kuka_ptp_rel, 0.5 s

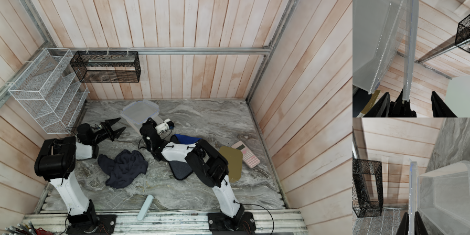R joints 51 121 77 30 40 92, 447 66 164, 97 16 -19, -17 -16 -97, 6. L joints 8 112 44 63 56 -113, 449 229 135, 67 -74 -6, 37 26 89, 57. Camera -122 -64 890, 63 -1 -78, -1 -100 0

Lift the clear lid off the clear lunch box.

R: PTP_REL {A1 0.11, A2 0.04, A3 0.54, A4 -0.90, A5 0.41, A6 0.24}
R: GRIP(0.0)
L: PTP_REL {A1 0.00, A2 0.00, A3 0.00, A4 -0.23, A5 0.00, A6 0.04}
L: GRIP(57.9)
